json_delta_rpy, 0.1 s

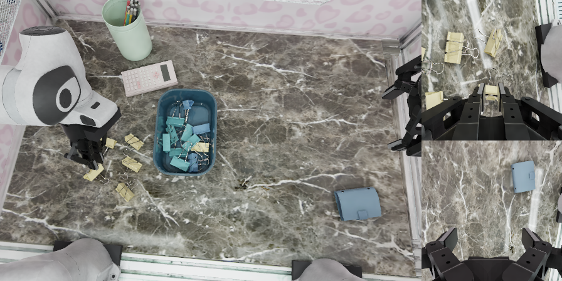R 335 -305 313, 1 1 -100, -100 -2 -1, 85. L 264 299 82, -50 -2 -86, -84 25 49, 17. Camera 147 -3 754, 28 2 -96, 8 -100 0

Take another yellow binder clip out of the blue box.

{"left": {"grip": 0.00}}
